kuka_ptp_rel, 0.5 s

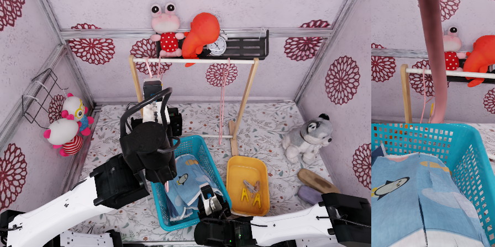R joints 86 85 39 -8 60 41, 162 -12 137, 89 24 -38, 32 -94 15, 40. L joints -68 70 89 -13 -76 8, 237 127 535, 99 12 5, 12 -99 -3, 5. Camera -130 61 886, 64 -1 -77, -2 -100 -1

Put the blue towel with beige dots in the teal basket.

R: PTP_REL {A1 5.42, A2 -3.79, A3 5.72, A4 -17.73, A5 2.63, A6 9.29}
R: GRIP(39.7)
L: PTP_REL {A1 0.74, A2 6.84, A3 2.77, A4 -9.33, A5 4.81, A6 -12.30}
L: GRIP(0.0)
